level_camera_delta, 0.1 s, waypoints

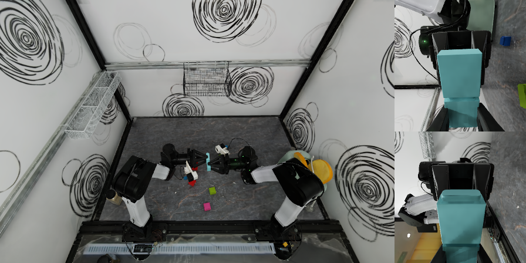R 56 709 376, -100 1 -7, 1 100 -1, 31. L 34 709 415, 100 0 2, 0 100 0, 31. Camera 885, -1 77 64, 100 1 0

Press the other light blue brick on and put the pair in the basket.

R504502517500503499469 L502502495499503500469
